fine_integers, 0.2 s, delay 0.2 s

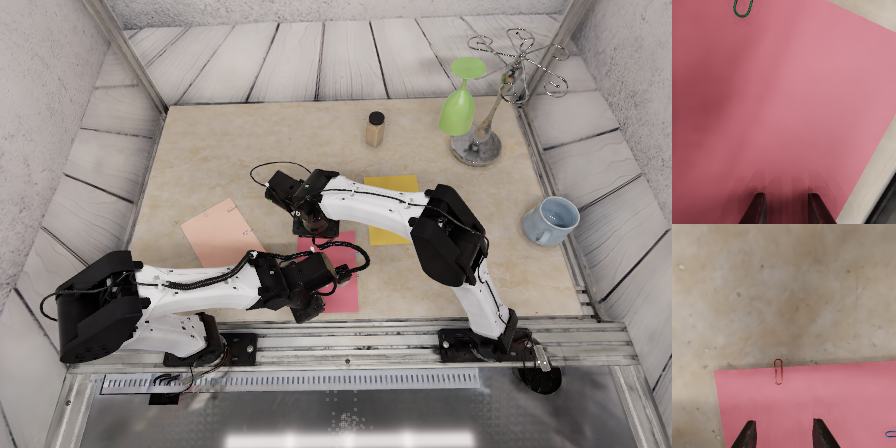R 269 64 61, 25 2 -97, -6 -100 -4, 33. L 107 74 15, 15 -25 -96, -91 -42 -4, 22. Camera -122 9 825, 47 1 -88, -1 -100 -2
26909,6358,6091,-30868,1050,-3932,3329,10699,7448,1499,25178,-16132,4001,2190

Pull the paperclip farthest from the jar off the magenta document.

27383,6901,4404,-31237,1193,-4134,3388,9894,7901,10,25001,-16435,3354,2164
